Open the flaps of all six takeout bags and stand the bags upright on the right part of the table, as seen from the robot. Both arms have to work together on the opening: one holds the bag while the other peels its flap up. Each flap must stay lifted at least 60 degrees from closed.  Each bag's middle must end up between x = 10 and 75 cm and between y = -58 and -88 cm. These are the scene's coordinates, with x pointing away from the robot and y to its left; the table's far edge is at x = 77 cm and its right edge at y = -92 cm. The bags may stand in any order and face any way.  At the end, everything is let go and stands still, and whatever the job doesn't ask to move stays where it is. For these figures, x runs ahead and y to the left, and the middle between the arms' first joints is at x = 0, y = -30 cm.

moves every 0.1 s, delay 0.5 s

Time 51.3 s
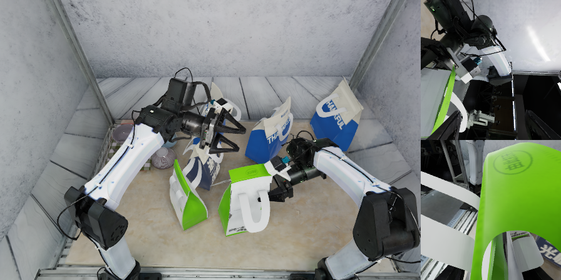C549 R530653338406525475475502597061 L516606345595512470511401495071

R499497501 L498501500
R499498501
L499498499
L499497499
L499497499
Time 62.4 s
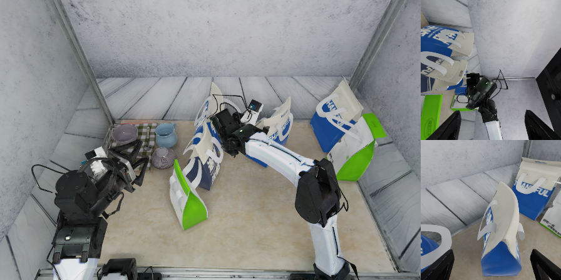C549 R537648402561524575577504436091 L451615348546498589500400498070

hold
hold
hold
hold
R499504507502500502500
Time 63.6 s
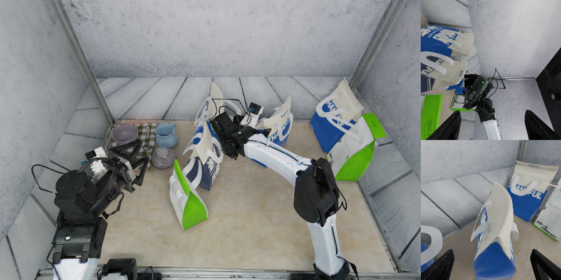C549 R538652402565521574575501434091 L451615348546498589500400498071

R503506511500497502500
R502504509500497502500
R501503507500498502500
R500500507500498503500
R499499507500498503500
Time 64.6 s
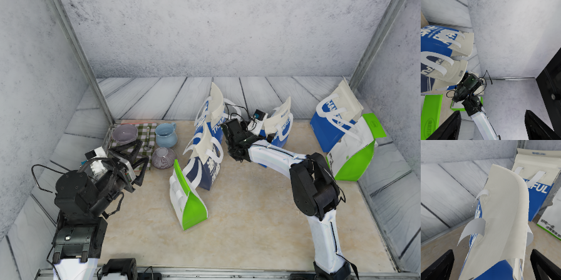C549 R547665409567520571573497432091 L451615348546498589500400498070

R498496504
R498496502
R499497501
hold
hold
hold
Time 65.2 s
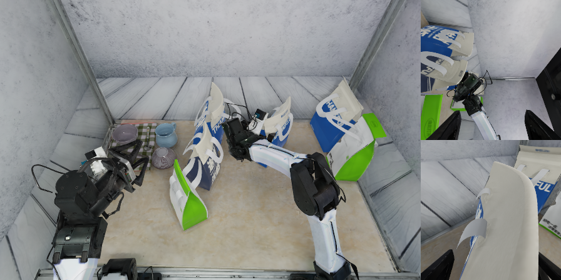C549 R547665410566522572574498433091 L451615348546498589500400498070

hold
R500500499500500500484
R500500499500500500484
R500500499500500500482
R500499499500500500491
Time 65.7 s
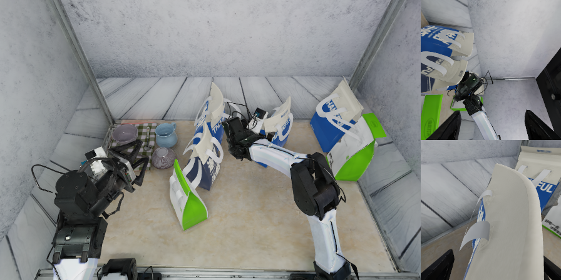C549 R546665411565522573574499433091 L451615348546498589500400498070

R500500499500500500486
R500500499500500500489
R501500499500500500460
R501501498499500499460
R501502498498500499460
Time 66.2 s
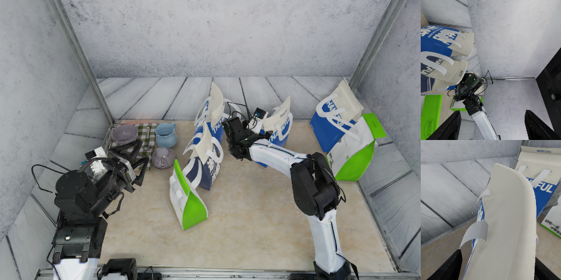C549 R546665411565522573574499433069 L451615348546498589500400498070

R501502498498500499460
R501502498498500499460
R501502498
R501501498
R501501498
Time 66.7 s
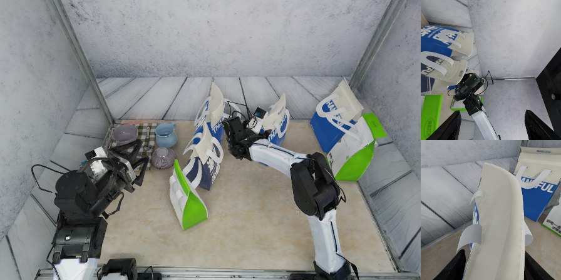C549 R546664411565521573574501433063 L451615348546498589500400498070

R501501498
R501501499
hold
hold
hold
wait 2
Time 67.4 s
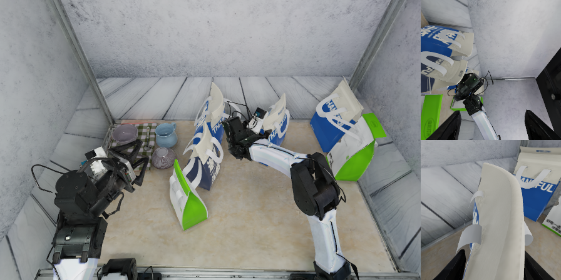C549 R546664411565521573574502433063 L451615348546498589500400498070

R501497498497499498490 L501500500
R501493497495499496490 L502499499501501501500
R497475502498496498490 L513496502501508503500
R492458507502494501490 L524493505501515504500
R489437501505482502490 L534492510501522505500
R487417494510472505490 L540492512501525506500
R490408476512460507490 L537492509502524505500
R490405466514453509490 L533490505503521504500
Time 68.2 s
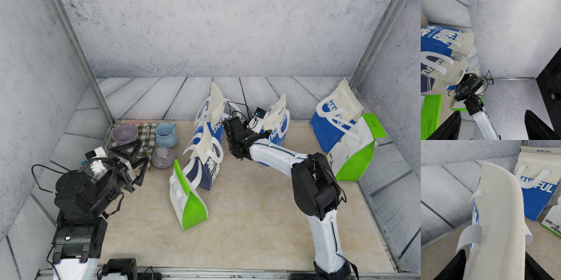C549 R546664410565523573575497434063 L451615348547498588501400498070

R491424457511449508490 L527490502504517503500
R488443453507448507490 L525490500504516503500
R483458448506447507490 L524489499505515502500
R479465443506445508490 L523492500504515502500
R478472437506444508490 L524495499503515502500
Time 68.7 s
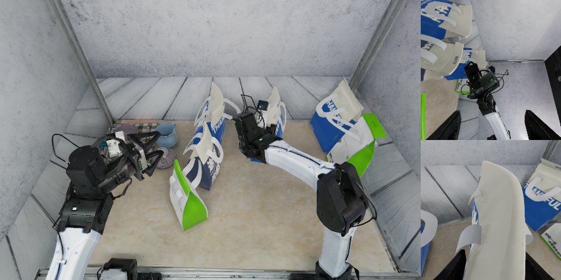C549 R548647400537530588593490464063 L464615355568506573506400502070

R477474432508444509490 L523495499503515502500
R476479427509444509490 L524495498503516502500
R475484423510444509490 L523495498503516502500
R475490423511445508490 L524497496503516502500
R476494422512446508490 L525499495502517501500
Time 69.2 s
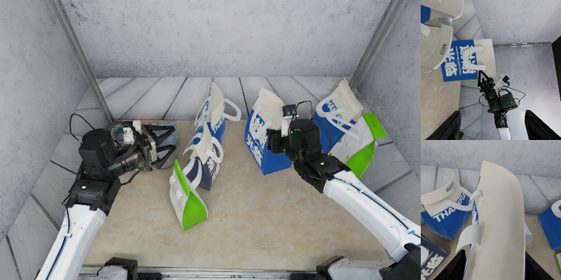C549 R553636378480534592598498522063 L473613357580507560509400500070

R473499427513448507490 L526502492502518501500
R472503430514451506490 L527503491501519501500
R467508437514453505490 L529505487502521501500
R465512442513454505490 L531507483502522500500
R463515451511457505490 L539516474500528500500
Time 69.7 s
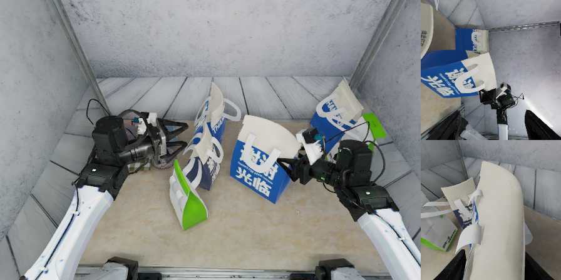C549 R553638352431530565570506571062 L482612358589509545511401496070

R463517458509460505490 L546523468499532500500
R473510473507472506490 L549531463498533500500
R483502486506483506490 L547534461497532500500
R491492495507492507490 L538532464497527500500
R493490500506495506490 L531533468495523501500
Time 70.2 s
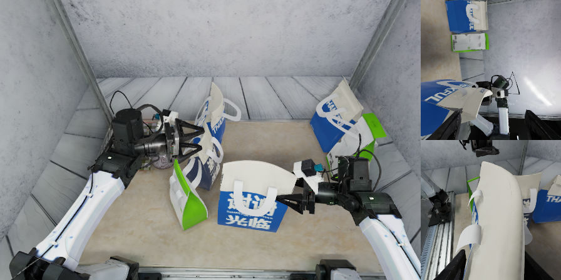C549 R542646330405526519521504598062 L494615354597510522512401494070

R494490502506496506490 L521529476495516502500
R495490503505497506490 L515525482495512502500
R496490503505497506490 L507518488496507501500
R496490504505497506490 L502514492496504501500
R496490504505498506490 L500512494496503501500
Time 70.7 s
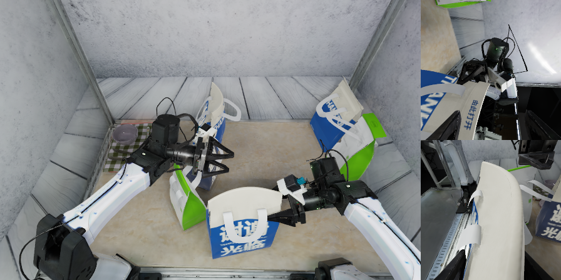C549 R535652324404526497499506600062 L513627340598512484511401494070

R497492504505498504490 L499510494497503501500
R498493503504499503490 L499510494497503501500
R499496501 L499510494496503501500
R500498501 L500509495496503501500
L500506497497502500500
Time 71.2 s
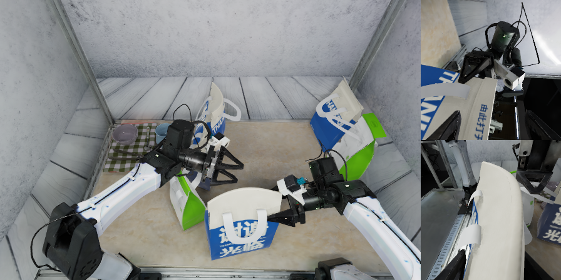C549 R535651324403524496497505600062 L517631337596512477512401495070

L500503498
hold
hold
hold
hold
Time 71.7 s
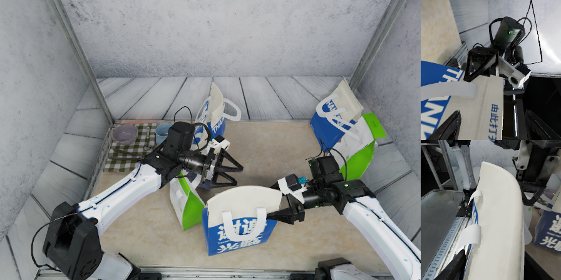C549 R534650324402521495495501600062 L517633336596512474512401497070

hold
hold
hold
L503497490
L506494479501501500500
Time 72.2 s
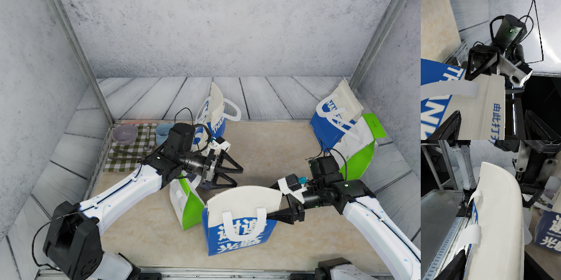C549 R534650324402521495495501600062 L517633335596512473512401498070

L506493473
L504489474
L501485484503497499500
L500483489
R500500503 L500480492
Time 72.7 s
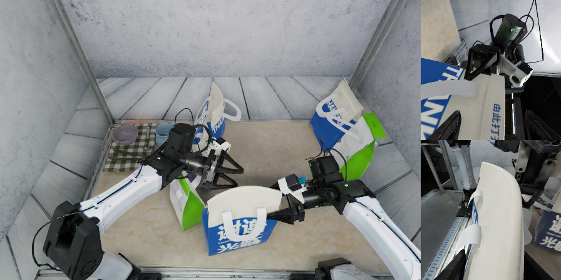C549 R534650324402521495495501600062 L518634333595512471512401500070

R499500503 L500475493
R499500502 L499466493
R500501502 L498460493
R500502502 L497458494
R500503501 L497458494
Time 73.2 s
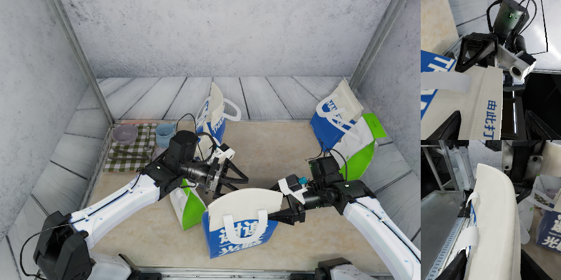C549 R534650324402521495495503600060 L519632327595513473513401498070

R500503501 L498460493
R500503501 L498463493
R500503500 L499468495
R500502499 L499471497
L499476502498499502500
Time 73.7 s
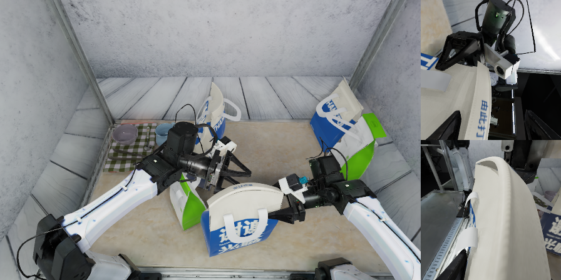C549 R534649324402520495495500600060 L520620326595512473511401497070

L498479507498499502500
L496484518498499502500
L494488526
L493493522
L494497511
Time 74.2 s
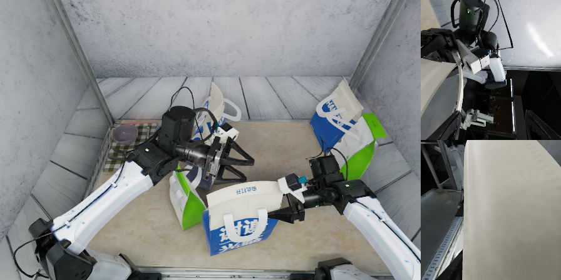C549 R534650325402522496496501600060 L520606324595511472510401496070

L495497499
L496494498
L496493499503500499500
L497493500
L498496501
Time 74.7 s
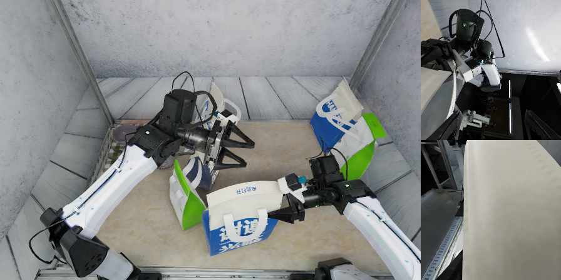C549 R534650325402522496496501600060 L520603332595512472513401500070

L499499501
hold
hold
R507498501498505500490 L496494503506499498500
R515497503495511500490 L493489505511497496500
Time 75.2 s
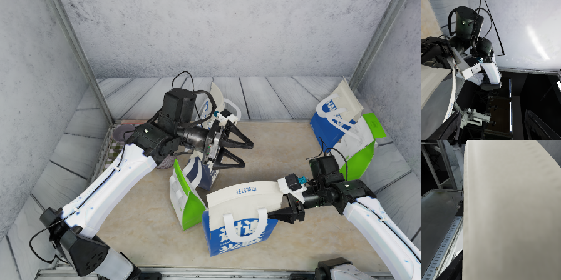C549 R534650325402522496496501600060 L519602331595512472512401498070

R530492508495522500490 L485478509521494492500
R541488511495530500490 L479469510529492490500
R550484515495537500490 L471456511540489488500
R555483517494540500490 L466447511548487486500
R558480518494542500490 L462446511554484488500
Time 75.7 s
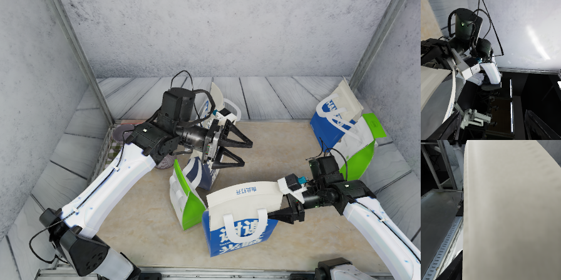C549 R535650325402522499499502600060 L518601332596512473511401494070

R559475517495543500490 L460450513558481490500
R556473513497542499490 L459455516562478494500
R554475509496541499490 L458460517565476498500
R554476505497539499490 L459470516566475503500
R555477503498539498490 L460479514567473507500
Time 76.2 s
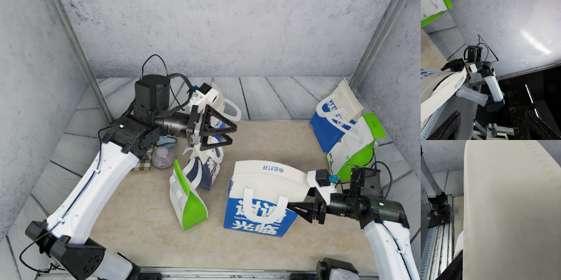C549 R557644330414521547549506587060 L506587337599507490501411454070

R565482501501538495490 L462496511563473513500
R573486499503538491490 L463511511559472516500
R584497498502535489490 L467521512551473519500
R588506497502530489490 L471526512545475520500
R590515498501525489490 L473526512541477521500
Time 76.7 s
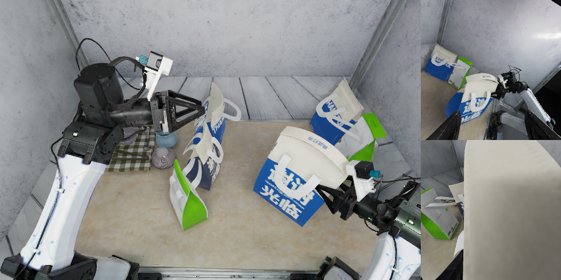C549 R580634333453521586588507547060 L490575342598499520519467407070

R591521497501523490490 L473527512539477523500
R586524498500520490490 L471531512540476528500
R583525498500519491490 L468535511542475532500
R568525499500515492490 L464541511543473538500
R554524500500513493490 L462545511542472542500
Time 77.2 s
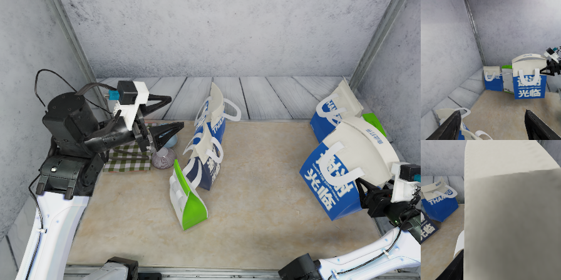C549 R610635331498521598600504502060 L478585343588498547545532416070

R536520500500509492490 L463546510538474543500
R525519500500507492490 L464546509533475542500
R517518499499505493490 L470537507526479535500
R513517499499504494490 L475533508518483528500
R512512498499504494490 L480524507513487521500
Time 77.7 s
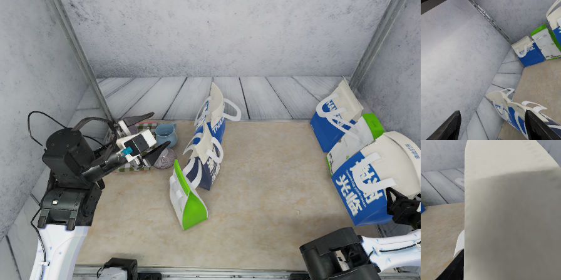C549 R635651332514522597598508484060 L466602345572501569539582458070

R511509498499504495490 L483519506509489515500
R508508497498504498490 L488514505506492509500
R505509497498504501490 L491512504503494505500
R506506497498504500490 L493508504502495502500
R506504497498503499490 L495505503501496500500
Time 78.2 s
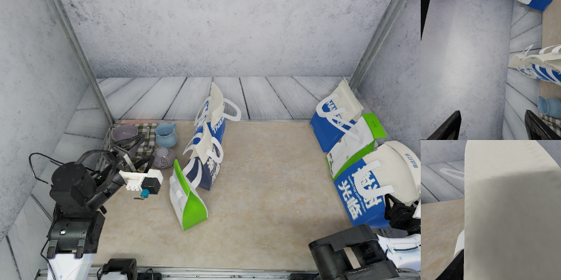C549 R638661332516522596598508482060 L454617347555503584506600493070

R508501497498503498490 L496504503501497499500
R508500497498503498490 L496504503500497499500
R508500498498503498490 L496505503500497499500
R508500498498503498490 L497505503500497499500
R507500498498503498490 L497504503
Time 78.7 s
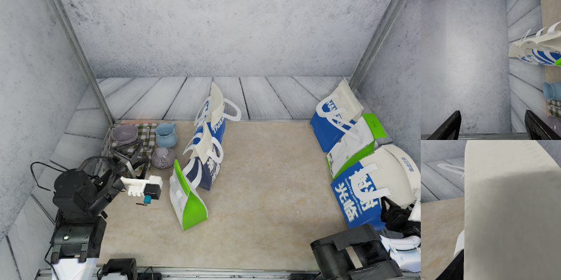C549 R637664332516523596598511481060 L452620347550504586497600498070

R507500498498503498490 L498501502
R506500498498503498490
R506500498499503498490
R505499499499502498490
R504500499
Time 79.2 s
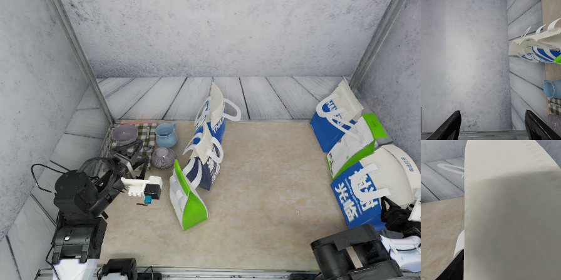C549 R637664332516523596598511481060 L451622348548503587496600498070

R502499499
hold
hold
hold
hold
